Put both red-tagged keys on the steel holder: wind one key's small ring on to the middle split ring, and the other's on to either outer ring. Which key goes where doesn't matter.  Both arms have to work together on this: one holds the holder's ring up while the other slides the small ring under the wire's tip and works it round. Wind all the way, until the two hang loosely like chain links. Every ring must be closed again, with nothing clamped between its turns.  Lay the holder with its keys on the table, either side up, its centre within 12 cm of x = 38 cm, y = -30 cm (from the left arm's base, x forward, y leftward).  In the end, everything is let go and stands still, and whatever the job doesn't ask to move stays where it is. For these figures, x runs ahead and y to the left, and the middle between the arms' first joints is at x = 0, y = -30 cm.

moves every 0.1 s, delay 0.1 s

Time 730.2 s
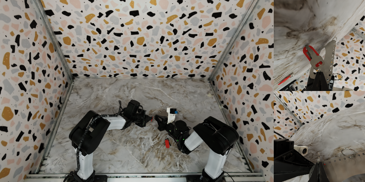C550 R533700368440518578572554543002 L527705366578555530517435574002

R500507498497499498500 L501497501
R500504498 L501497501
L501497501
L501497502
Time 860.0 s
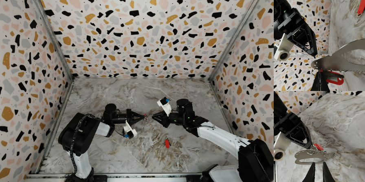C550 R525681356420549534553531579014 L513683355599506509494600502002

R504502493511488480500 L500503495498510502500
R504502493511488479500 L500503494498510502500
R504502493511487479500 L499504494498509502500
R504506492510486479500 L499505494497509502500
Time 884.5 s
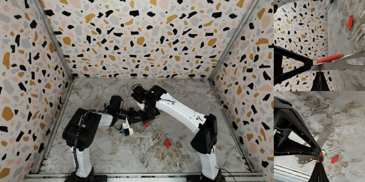C550 R517683350498600508589498546002 L515686353598509482492600504002

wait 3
L500501501
R500501500 L500502501
R501502500 L500503501
R501502500 L500503500
L500503500
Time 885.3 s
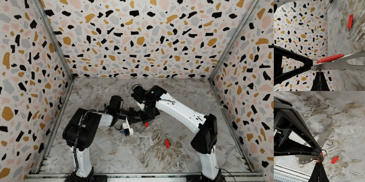C550 R517684350498600508589498546002 L515686353598509482492600504002

L500502500
hold
hold
hold
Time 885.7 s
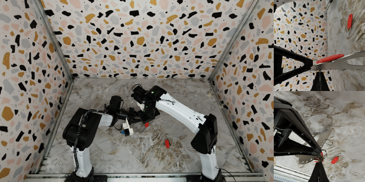C550 R517684350498600508589498546002 L515686353598509482492600505002

hold
hold
hold
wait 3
L500501500499500500514
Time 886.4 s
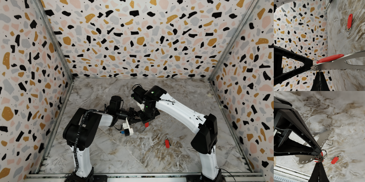C550 R517684350498600508589498546002 L515686353598509482492600505002

L500502500499500500507
L500501501
hold
L500498502
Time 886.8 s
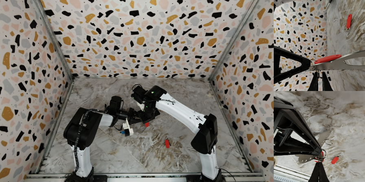C550 R517684350498600508589498546002 L515687353598509482492600504008

L500498503
L501498503
L501498502
L501498503
L501497503
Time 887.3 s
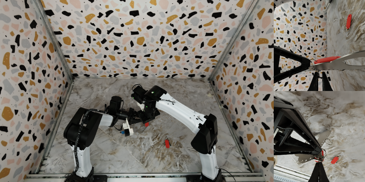C550 R517684350498600508589498546002 L515687353598509482492600504008

L501497503
L501497502
L500497502
L500498501
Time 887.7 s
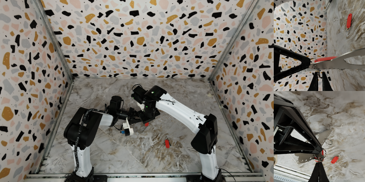C550 R517684350498600507589498546002 L515687354598509482492600504008

hold
hold
hold
hold
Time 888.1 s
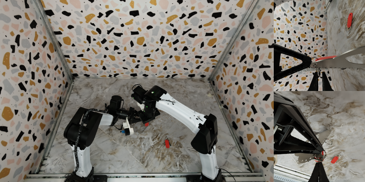C550 R517684350498600507589498546002 L515687354598509482492600504008

hold
L498499499
L498499500500500500495
L498499500500500500495
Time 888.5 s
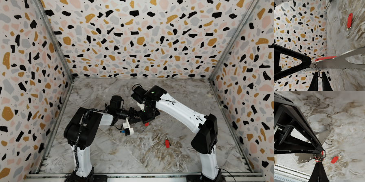C550 R517684350498600507589498546002 L515687354598509482492600503003

L499498500
L499498500
L499498500
L499498500502500500505
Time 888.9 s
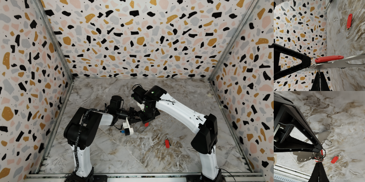C550 R517684350498600507589498546002 L515687354598509482491600503003

L499498500
hold
L499498500
hold
hold
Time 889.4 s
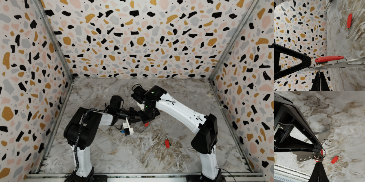C550 R517684350498600508589498546002 L515687354598509482492600503003

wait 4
R500500499500502500500
R500500499500504500500
R500499499500508500500
R500499499500511499500 L500498499
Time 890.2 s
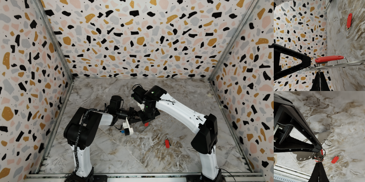C550 R517684350498600508590499544002 L515687354598509482492600504003

R500499499500515499500 L500497499
R499498498500517498500 L500497499
R499500498500519498500
R498501498499521497500 L500500499
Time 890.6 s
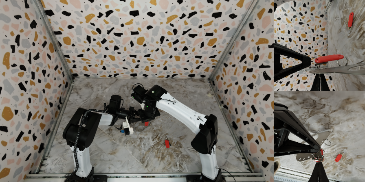C550 R517682350498600509595500530002 L515685354598508483493600506003

R497504499499520497500 L500503500
R496505500499519496500 L500504500497500501500
R496506501499516497500 L501505500497500501500
R495507501499513497500 L501505501497500502500
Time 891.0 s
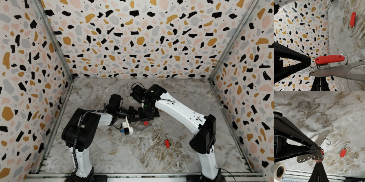C550 R516680350500600508599499512002 L514683354598508482493600507003

R496507502500509497500 L501505501497500502500
R495507502500505497500 L501505501497500502500
R496507502500502497500 L501506501497500502500
R496508502 L501506501497500502500
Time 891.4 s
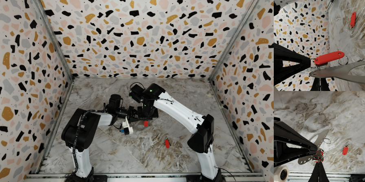C550 R516680350501600508600499505002 L514683354598508482493600507003

R496508502 L501506501497500502500
R496507502 L501506501497500502500
R496507502 L501505501
R496507502 L501505502
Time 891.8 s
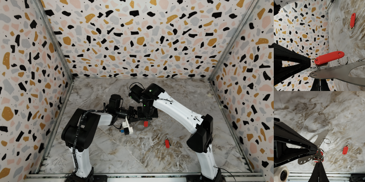C550 R516681350502600508600497505002 L514684354598508482492600505003

R497506502 L501504502
R497504502 L501502502
R497502501
R497501501
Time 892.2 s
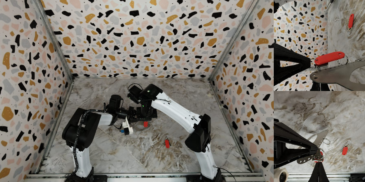C550 R515682350504600508600496504002 L514685354598509482492600503002

R498500500
R498500500
hold
hold
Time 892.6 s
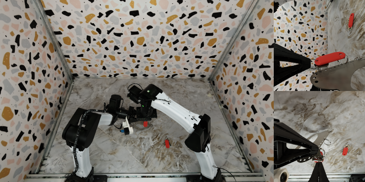C550 R515682350504600508600496505002 L514685354598509482492600503002

hold
hold
hold
hold
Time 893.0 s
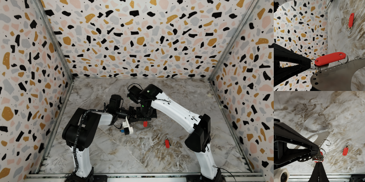C550 R515682350503600509600496504002 L514685354598509483492600504002

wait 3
R499500500500503501500
R498500501500505502500
R498500501501509503500
R497500502502513504500
R497500503503517505500
R498500502504521506500
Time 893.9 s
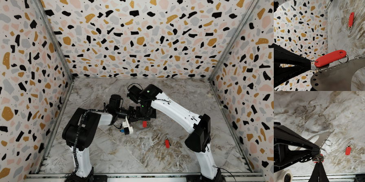C550 R514683351502600509600499494002 L514685355598509483491600504002

R500498501505522506500 L500498498
R500495501506522506500 L500497497
R501494501506519504500 L500496497
R501493502506516503500 L500496498
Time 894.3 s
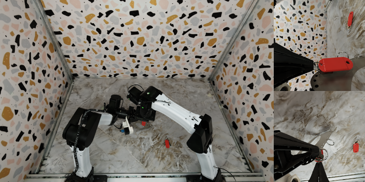C550 R513684351501599511597502475002 L514686355598509484491600503002

R502491502505511503500 L500496498
R503490502505507503500 L500497498
R503489502504504503500 L500497498
R503489502504502502500 L500497498
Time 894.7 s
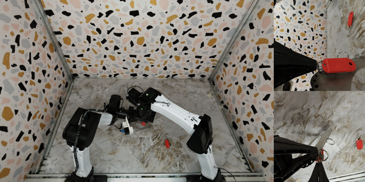C550 R513685350501599512594503466002 L514686355598509484491600503002

R504489502504501502500 L500497498
R504489502504501502500 L500497498
R503489502504500502500 L500498498
R503492502503500500500
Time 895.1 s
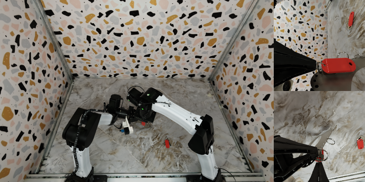C550 R513683350499599514594506466002 L514684355598509483492600504002

R503497502
R502501501 L500503500
R502501501 L500503500
R502501501 L500503500
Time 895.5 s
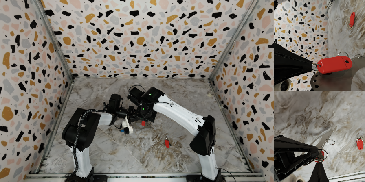C550 R513682351499599516594507466002 L514684355598508482492600505002

R502501501 L500503500
R502501501 L500503500
R502501501 L500503500
L500503500
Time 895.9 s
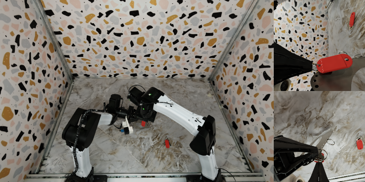C550 R513682351499599516594507466002 L514684355598508482492600505002

L500502500
L500502500
L500502500
L500502500
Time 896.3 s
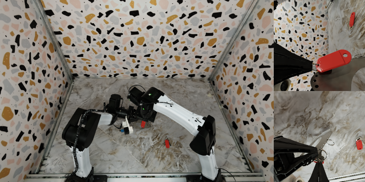C550 R513682351499599516594506466002 L514684355598508482492600505002

L500502500
L500502500
L500502500
hold
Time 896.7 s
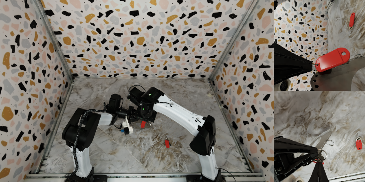C550 R514682351500599516594506466002 L514684354598508482492600504002

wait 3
R500501500500502500500
R500501500500504500500
R500502500500507500500
R500502500499510500500
R499503500499511500500
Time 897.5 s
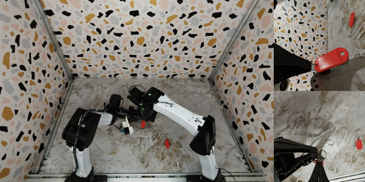C550 R514682351500599517593506463002 L514684354598509483492600504002

R499504500499511500500
R499504500500509500500
R498504500500506500500
R498504500500504499500
